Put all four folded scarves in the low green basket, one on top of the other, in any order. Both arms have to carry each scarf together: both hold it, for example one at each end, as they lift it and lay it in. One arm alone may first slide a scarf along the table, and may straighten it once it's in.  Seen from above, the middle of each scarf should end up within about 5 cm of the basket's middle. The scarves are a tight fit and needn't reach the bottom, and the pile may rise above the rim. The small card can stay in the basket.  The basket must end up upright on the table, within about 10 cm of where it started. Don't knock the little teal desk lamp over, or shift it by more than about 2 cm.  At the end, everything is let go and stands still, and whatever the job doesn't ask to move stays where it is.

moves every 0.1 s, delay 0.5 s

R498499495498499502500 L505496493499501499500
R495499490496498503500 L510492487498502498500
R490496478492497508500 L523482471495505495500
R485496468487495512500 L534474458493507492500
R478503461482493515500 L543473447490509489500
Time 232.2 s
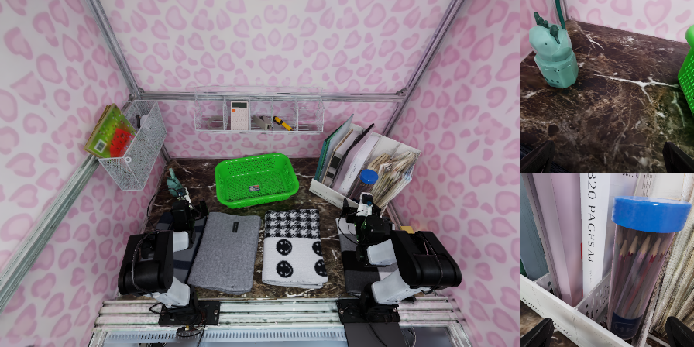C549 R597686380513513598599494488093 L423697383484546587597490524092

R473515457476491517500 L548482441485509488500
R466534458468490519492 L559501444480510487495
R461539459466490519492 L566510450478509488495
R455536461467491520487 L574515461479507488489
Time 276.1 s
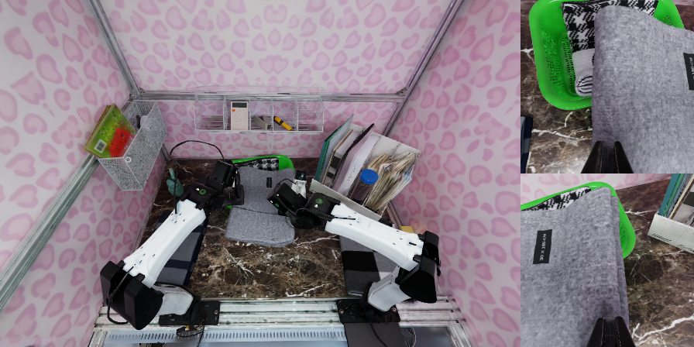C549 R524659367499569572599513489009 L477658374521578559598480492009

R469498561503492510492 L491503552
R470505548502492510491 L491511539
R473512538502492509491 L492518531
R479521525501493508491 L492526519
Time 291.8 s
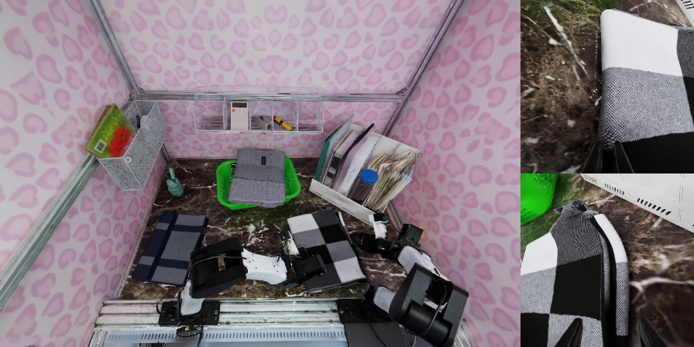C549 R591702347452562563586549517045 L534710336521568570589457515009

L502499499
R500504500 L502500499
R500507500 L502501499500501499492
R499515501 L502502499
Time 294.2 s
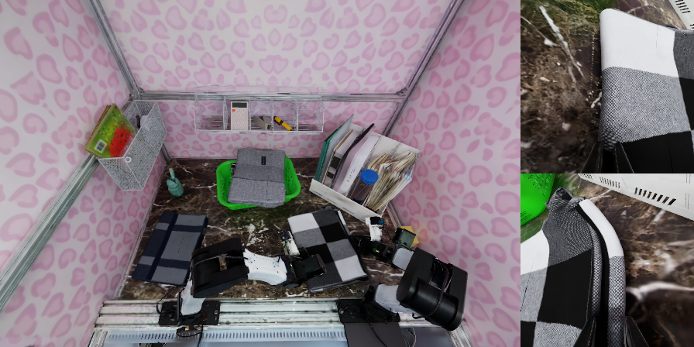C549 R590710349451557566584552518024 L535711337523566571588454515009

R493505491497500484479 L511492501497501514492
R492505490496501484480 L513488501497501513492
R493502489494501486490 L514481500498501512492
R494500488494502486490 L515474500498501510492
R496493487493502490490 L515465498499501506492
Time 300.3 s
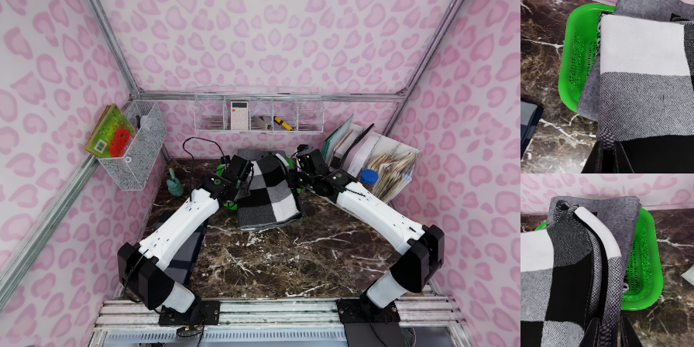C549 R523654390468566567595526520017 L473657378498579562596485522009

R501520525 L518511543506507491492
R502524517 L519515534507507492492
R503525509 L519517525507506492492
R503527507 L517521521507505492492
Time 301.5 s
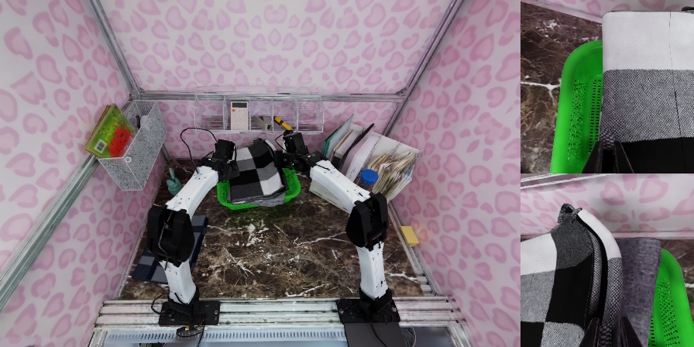C549 R515664418465563569593529521017 L464672405500579561597485521009

R502505504 L527500505502508491500
R501503505 L528501505501508491500
R501502505 L527502503500508491500
R500501505 L523504501499508493500
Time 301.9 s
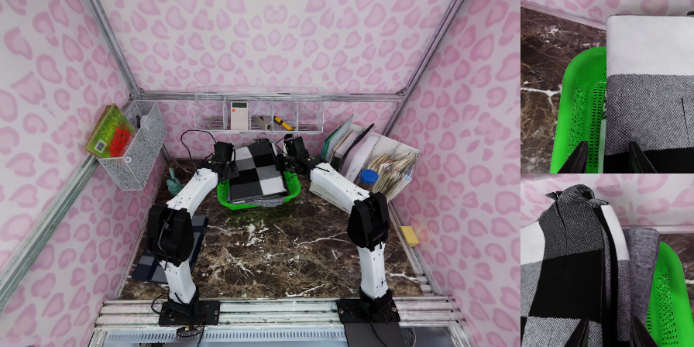C549 R517671416466567566594527521035 L462673408499576565596483521036

R500499505 L520505500498507494500
R500498504 L516505500498506496500
R500498503 L510503500499504497500
R500497501 L507499500500502498500
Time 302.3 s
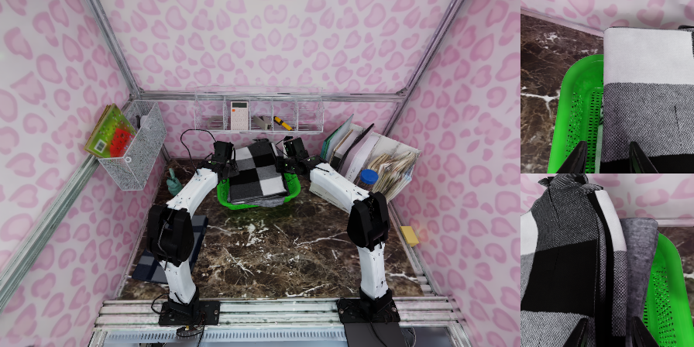C549 R517672416467568565594526520036 L464672409501574567596480521036

R499498500 L504498500
L502498500
L502498500
L501498500
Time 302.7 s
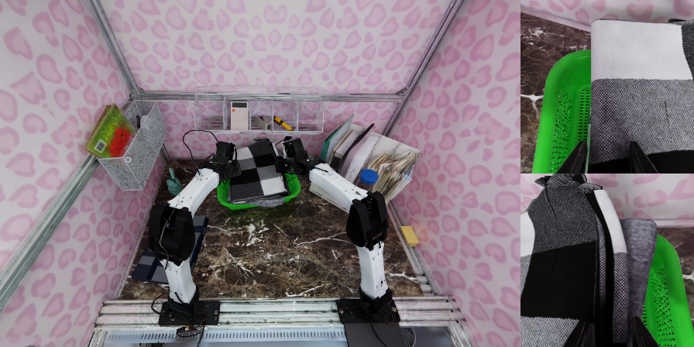C549 R517673417468567566595526520036 L467674410506575566596477517036

L501498500
hold
hold
hold
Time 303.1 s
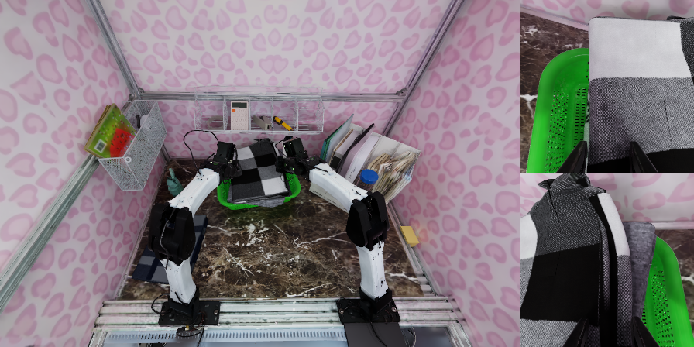C549 R518672417468567567595526519036 L468673410508574566596476516036

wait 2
R502494500 L499495499
R504490499 L499491498
R510478495 L499479493
R514466491 L498471488
R520456475 L499465472
R525447461 L500461457
R526450437503499501500 L501463434
R524461423 L501471419
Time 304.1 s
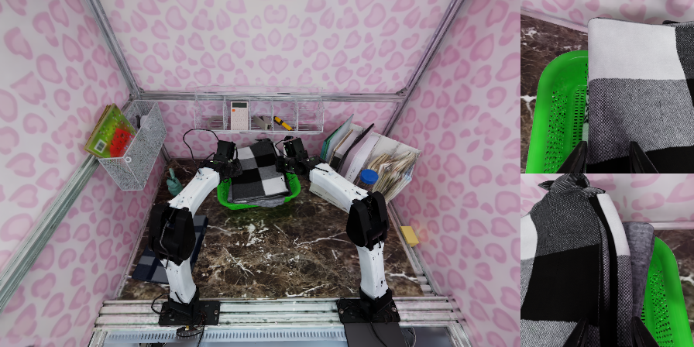C549 R518672417468567567595525519036 L468671410508574567596476516036

R523478414 L498488409498497503500
R516485412 L497497409497495504500
R504494419501502502500 L486506418497494505500
R495498428500504503500 L475511428498493505500
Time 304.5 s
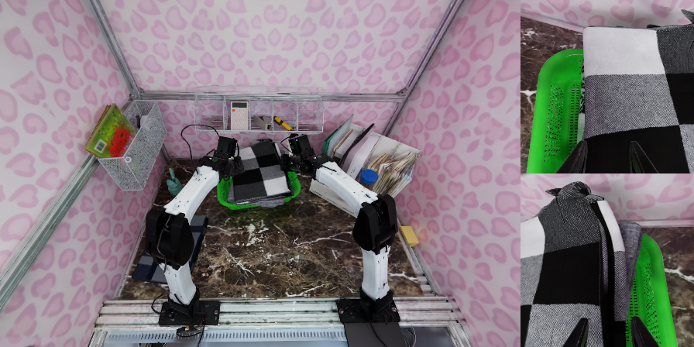C549 R523664411468568566595526518036 L472662403511574567596474513036

R470510446499507506500 L452519448498493506500
R451521460497509507500 L437525464498494508500
R436530472496511509500 L427530477498497509500
R429533479496513511500 L426533482497501509500
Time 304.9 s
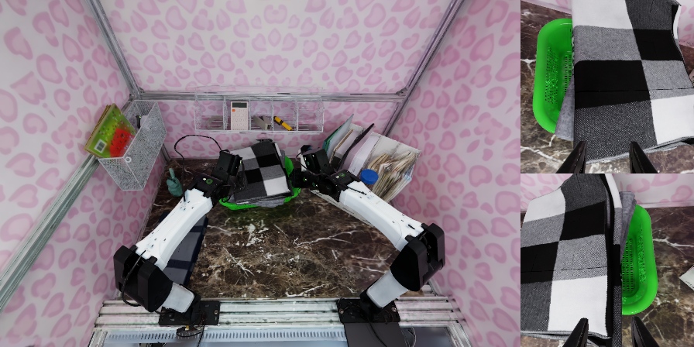C549 R529657380465567566594527522036 L480654372517573566596471507036

R426532483497515512505 L430533483497506508505
R423524485498515515505 L436531483498509507505
R420515486500515517500 L441530483499512507500
R419513486500515518500 L444529483500514506500
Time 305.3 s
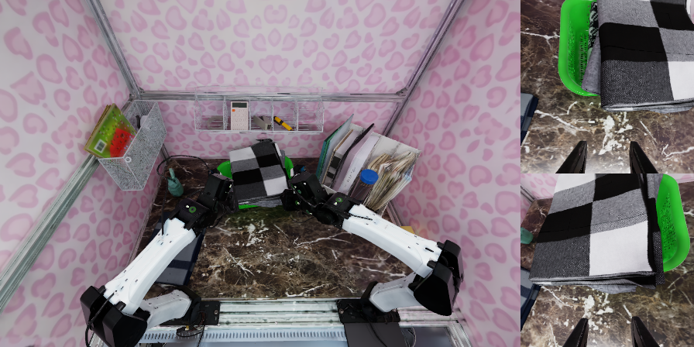C549 R516660363461566564592532523036 L468658359513573567595473512036

R419516485499515517500 L445529484500515506500
R420519484498514516500 L446528484500516506500
R421522483498514515500 L449530485500517506505
R423524482497513514500 L452532485500517506505
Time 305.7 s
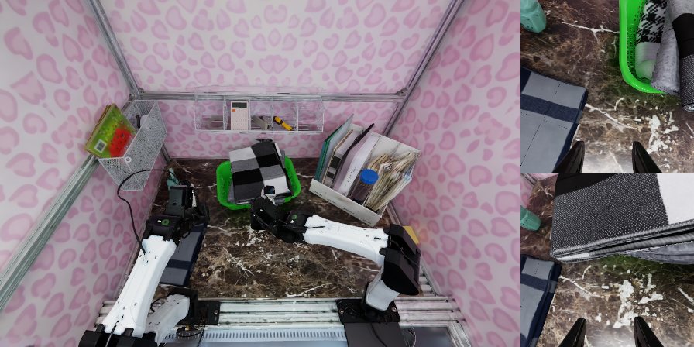C549 R490675354460569561591540514040 L442667354506577564596478518041

R432527482497512511506 L464533485501515505500
R444532482497511508506 L475532486502514504500
R469537486498510503500 L490532488502512503500
R488540490499508500500 L498532490502509503500
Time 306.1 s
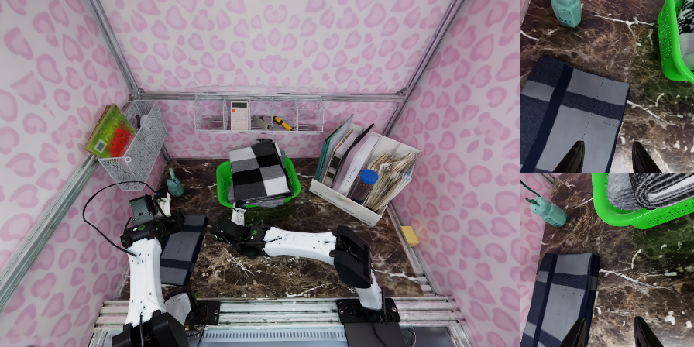C549 R456684346454563563583556504040 L418676349505579561597482515043

R504535495500507496500 L503527491502506502500
R507524499502505497500 L503521492502504501500
R507514501503504497500 L500512494
R506510501503503497500 L501508495
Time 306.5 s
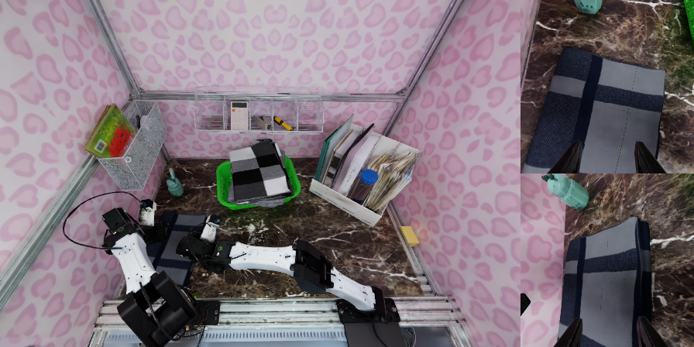C549 R431693339449558563573569496046 L406685345509580560599485507045

R506506500503503497500 L502507495
R505506500502503497500 L503508493
R506507500502503497500 L503509493
R506507499502502496500 L504509492
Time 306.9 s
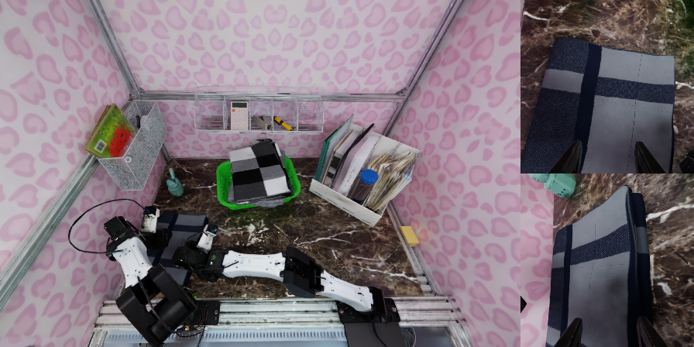C549 R431701337452560564573568492046 L406691344510579560599486501045

R505507499502502496500 L503507494
R505508499501501496500 L502503496
R504507500501501497500 L501500498
R503503501
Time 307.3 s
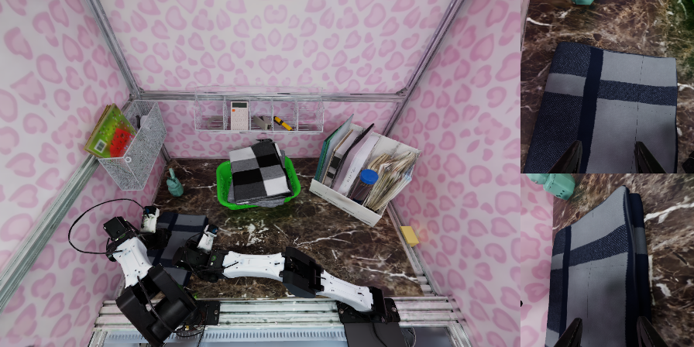C549 R431701337452559565572568492046 L406691344510578561599487501045

hold
hold
hold
R500504500
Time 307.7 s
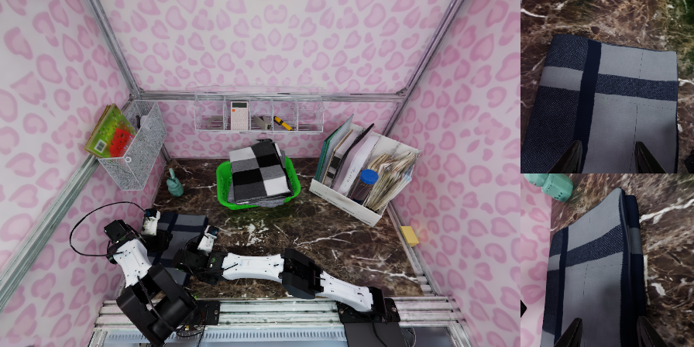C549 R432703337454559566574567492046 L407693343511579561599486500045

R499507500
R498513501
R497519501
R497522501
R497522501
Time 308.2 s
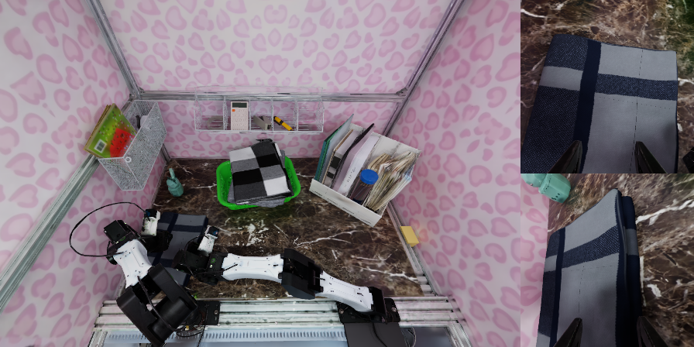C549 R433703337455559567575566492046 L407693343511579561599486500045

R497515501
R496509501
R497508501
R498509500
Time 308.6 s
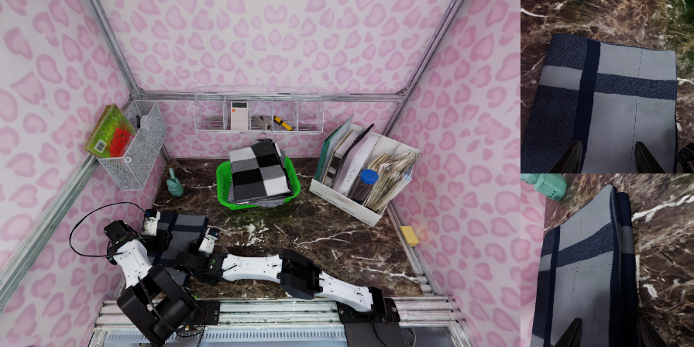C549 R433707337456560567575565492046 L407693343511579561599486500045

R499509500499499500460
R499509500499499500460
R499508500499499500474
R501511498498499498491
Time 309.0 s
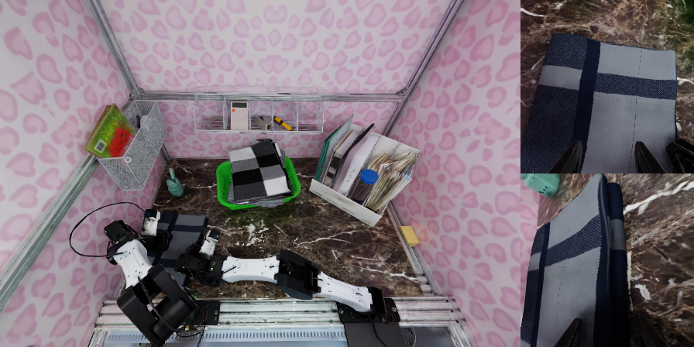C549 R432710337455559567574566492046 L407693343511579561599486500045

R501511498498499497491
R501511499498499497491
R503507499499498498491 L505501500
R506504499500498498491 L511501499500499499500
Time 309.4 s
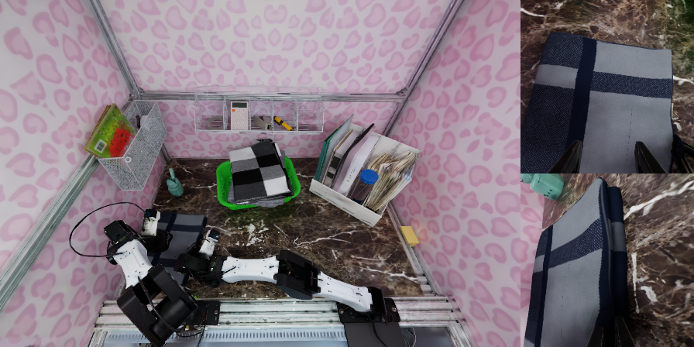C549 R432709338454557568573568492009 L407693343511579561599486500045

R520501499501497498491 L523503498500498498500
R533495499502496497491 L533503498500498496500
R552496499502494494491 L540504497500497495500
R560496501502494494491 L540505497500495495500
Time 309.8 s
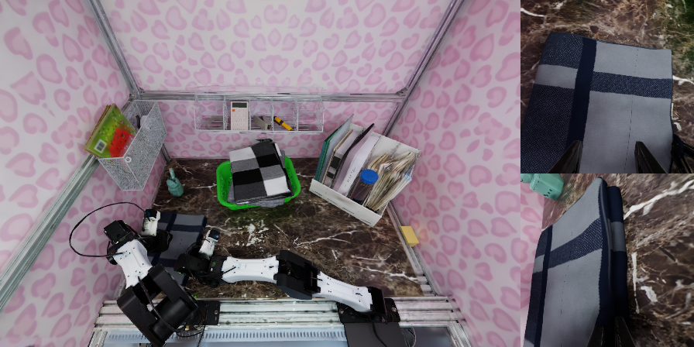C549 R431709338454557568573568492009 L407693343511579561599486500045

R566496505501493495491 L540506497499493495500
R566496507501493496491 L539506498499492495500
R566495507502493497491 L537505498499491494500
R565495506502493498491 L535505499499489494500
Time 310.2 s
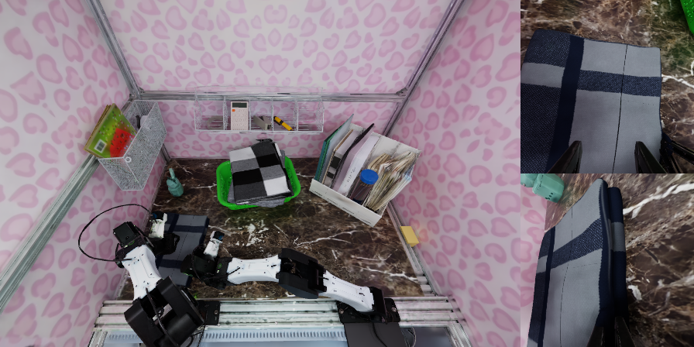C549 R439710336451555568571571494009 L418694341515577562598482499045

R565495505501493498491 L534505500499488494500
R564495505501493498491 L534504501499488495500
R565495504501493497491 L532503502500486495500
R565495503501493497491 L532503504501485495500
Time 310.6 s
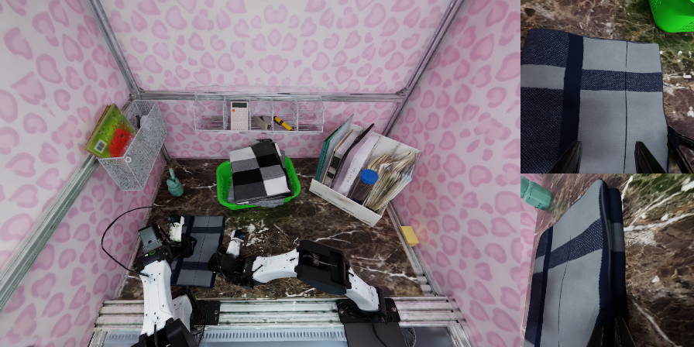C549 R460710337449556565572569498009 L435696339521576561597476497045

R565495502501492498491 L531501506502483495500
R564495502501492498491 L531499508504482495500
R563495502502492498491 L531498511505482494500
R562495501502492499491 L532498512506482494500
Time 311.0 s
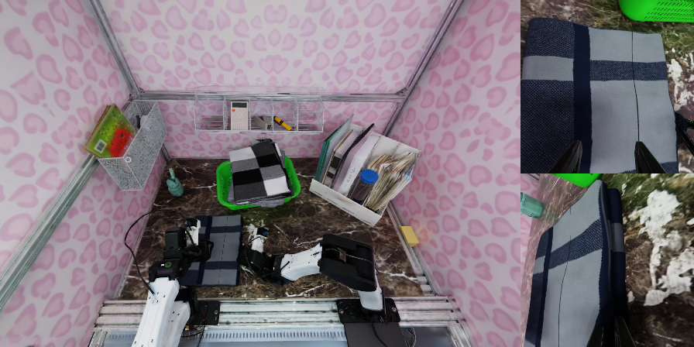C549 R482710338445556562572569502009 L451698336526576559595470496045

R563496500502491499491 L534497512506482493500
R563496500501491499491 L538494512507483492500
R559496499501491498491 L539490514509484491500
R555497497501490498491 L541486516510484489500
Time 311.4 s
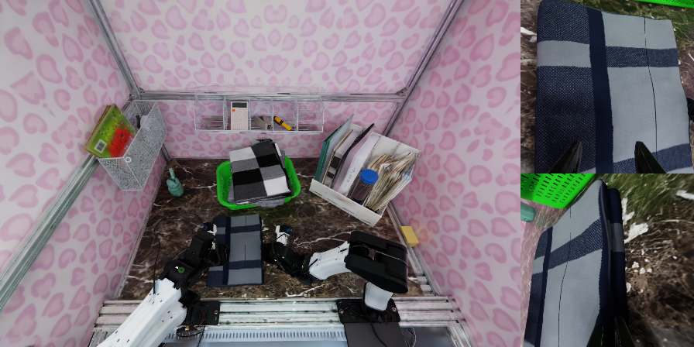C549 R501710340443557560573568504009 L464700333529577557594465498045

R540497495502490499491 L536480518511486489500
R527496493502490500491 L530478518511488489500
R510496493502491500491 L518479517510490491500
R502496493501493500491 L510483515508492494500
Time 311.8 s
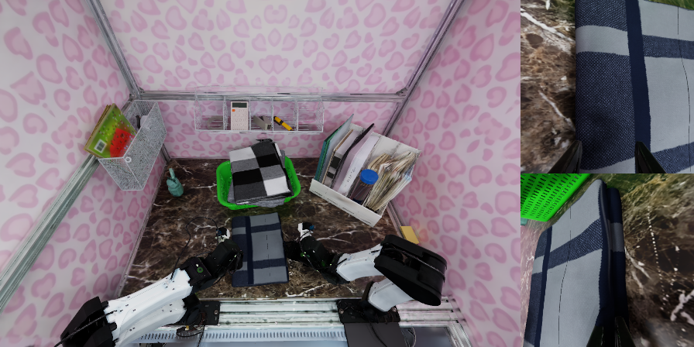C549 R523710341442557558573568507009 L476705330527578556593464505045

R499496495501495500491 L506485513507494496500
R498496495501496500491 L505486511506495498500
R498496495501496500491 L505487511506495498500
R498496495501496500491 L505487511506496498500
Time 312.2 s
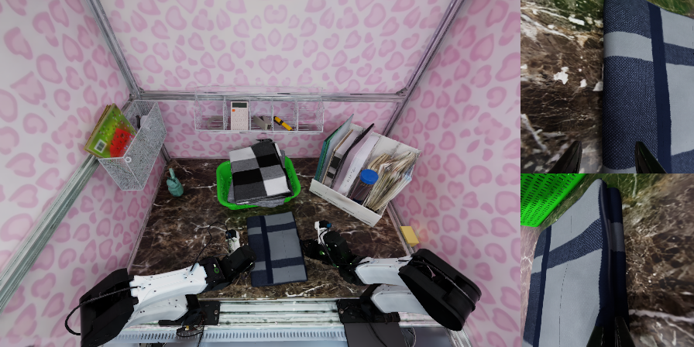C549 R538710342440558555573567510009 L486706331527575560590459511045

R499496497501497501491 L504490509506497499500
R498496498 L502493505504498500500
R498496500 L501496503
R499496501 L500498502
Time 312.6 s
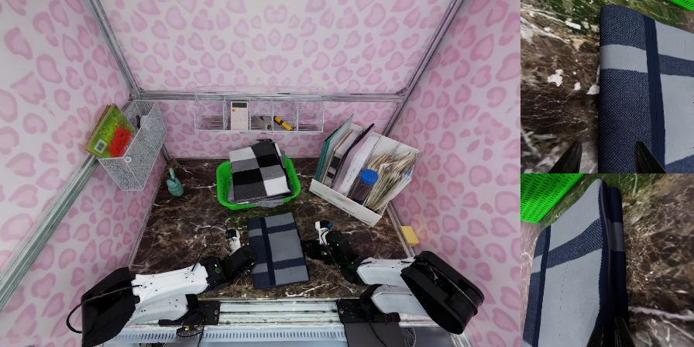C549 R538710342439558554573567511009 L487704332527574562589456513045

R499496502
R499496502 L499502499
R499497503
R499497503 L499502499
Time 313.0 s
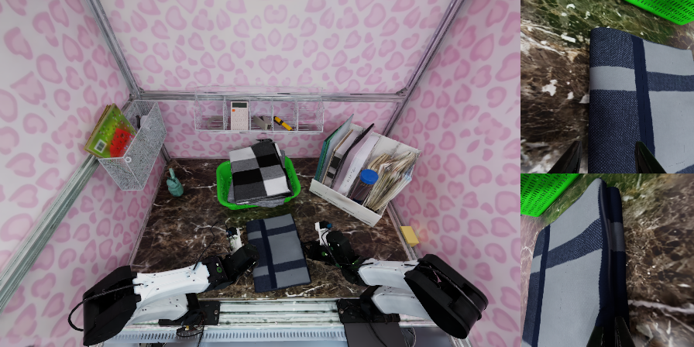C549 R538710340437558552573567513009 L488702334526570566588455513045

R499497503
R499497503 L499502499
R499497503 L499502499
R499497503 L500502499
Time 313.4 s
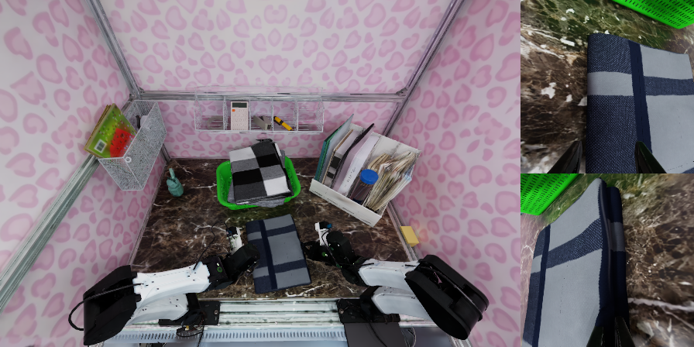C549 R538710340437558552573567514009 L488702334526570566588455513045

R499497503 L500502499
R499497503 L500506498
R499498503 L501510497
R499499503 L502519495500499500500
R499500502 L503528493500498500500
R500500502 L501527495
L501519499501496498500
L502507502502497496500
L503502502503498497500
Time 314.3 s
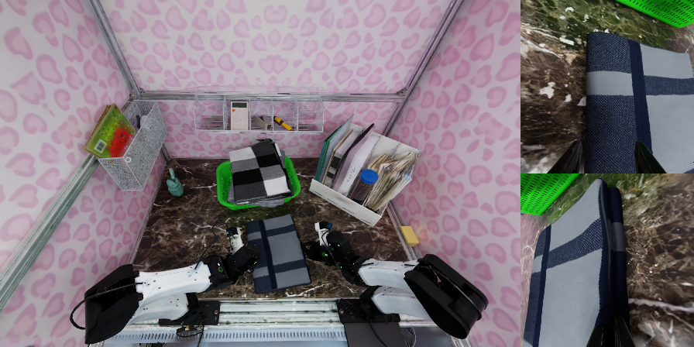C549 R538710340437558552573567514009 L488704334526571566588455513045

L500501501502499498460
L498502500501499500460
L497503499500499500474
R498499499 L500506495497502500492
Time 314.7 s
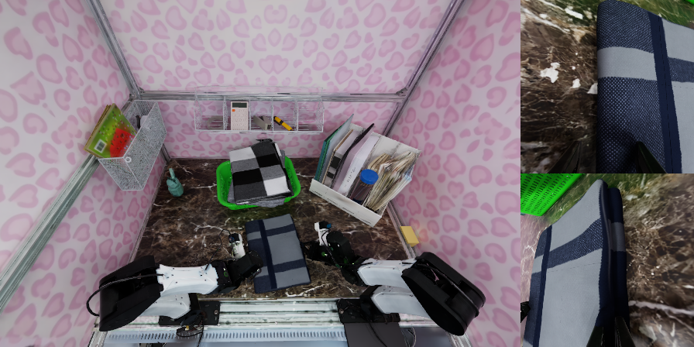C549 R538710340436557552572568514009 L489711332524572565589457515045

R498499499 L500506495497502500492
R498499499 L500506495497502500492
R498499499 L500504495498501501492
R498499499500500499491 L500502495499501501492
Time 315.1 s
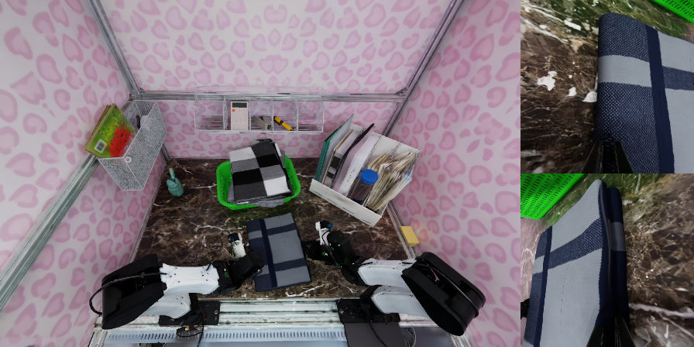C549 R539710341437557553573567513009 L489710334523569569588455516009

R496498498500500496491 L502499496499501505492
R494496498501500493491 L504496497500501507492
R492494498501500490491 L507494498498501511492
R490492499501499488491 L510492499497501513492
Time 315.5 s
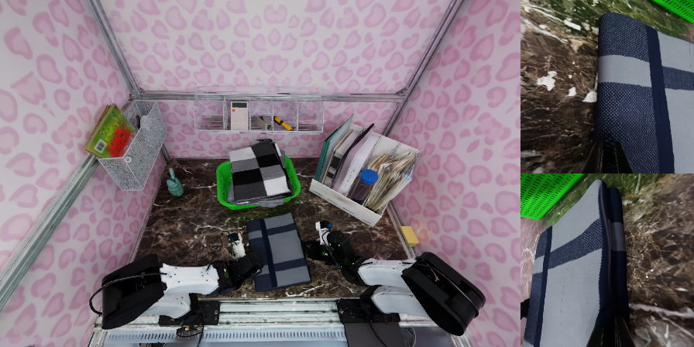C549 R539710341438557553573567513009 L489710334523568569588455516009

R489488499501499487491 L513488499497501513492
R488484499501499487491 L515484500497501512492
R488477498502498489491 L517476500497501509492
R490472498502498489491 L520468501498500506492
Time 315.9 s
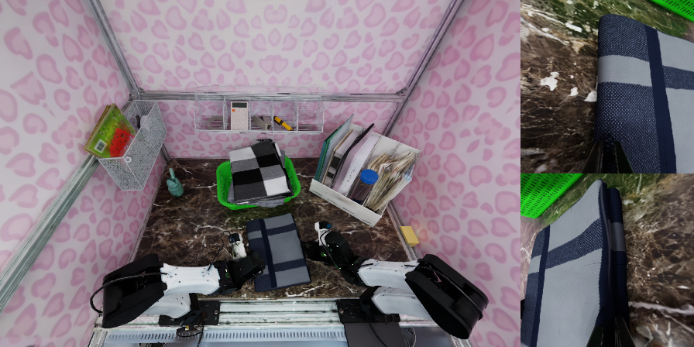C549 R538710340442560555577562514009 L488710333518569570591461515009

R493466496502499492491 L521461497499501502492
R497464493501499494491 L519458494500501500492
R504466487500500496491 L515458487
R511471482499502495491 L506460481
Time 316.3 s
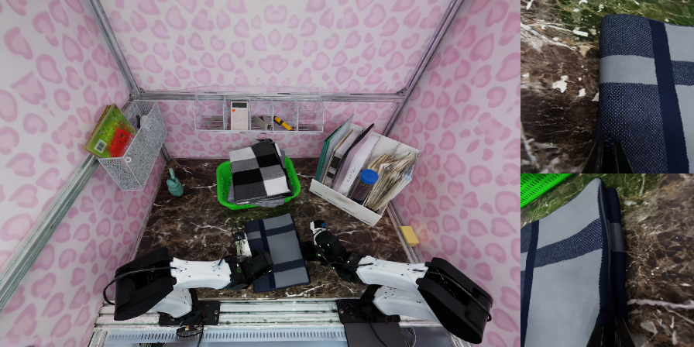C549 R537708340452568556586549515009 L487709333504574567597480516009

R514479484499503495491 L496469480499500503492
R514483489499504495491 L490475484500499505492
R513491497500505495491 L488483493501498505492
R511494502501504496491 L489486498501499504492
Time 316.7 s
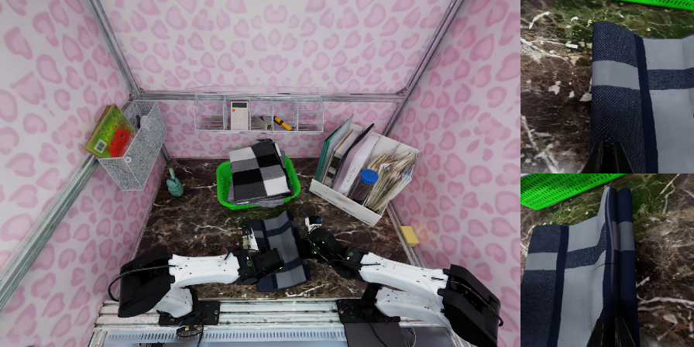C549 R532697338452568556587545520009 L494699332502575566597483516009

R508495505502504497491 L491487501502499503492
R506494505502503498491 L493486502503499502492
R505492506503503499491 L494486503503499501492
R505492506503503499491 L495486504503500501492
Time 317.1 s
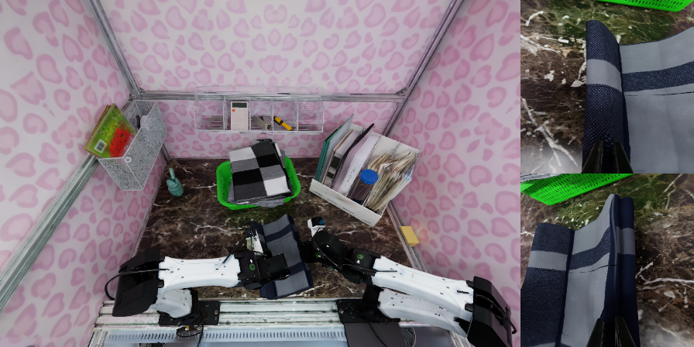C549 R533690331453570554588544520009 L497692326504577564597482515009

R504492506503503500491 L496487504503500501492
R503493506503502500491 L496492504503500502492
R502495505 L497497503503500503492
R501497503 L497500502
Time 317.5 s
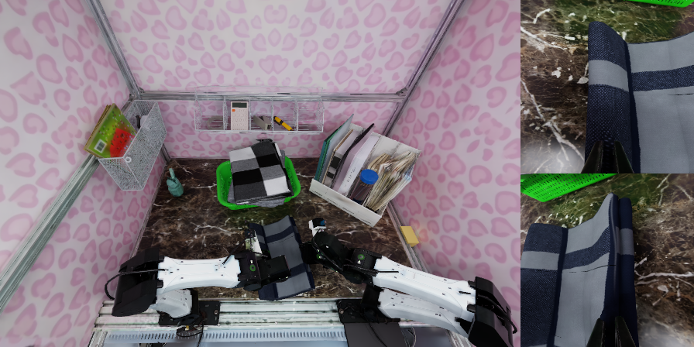C549 R534691331455572554589542518009 L495692325503578563597484516009

R501498502 L499500501
hold
hold
hold
